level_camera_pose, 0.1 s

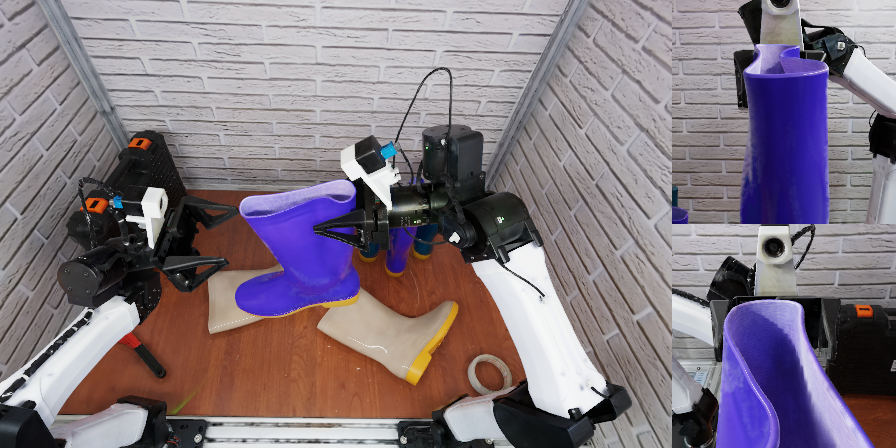R -4 369 323, -98 19 1, 1 -1 100, 51. L -154 415 317, 96 -29 2, 2 -1 -100, 94. Camera 868, 3 77 64, 100 -4 0
R499592331402519501501499600051 L461604329596471502502499400094

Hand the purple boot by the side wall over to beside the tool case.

R499592331402519501501499600010 L465602329595470504504498400094
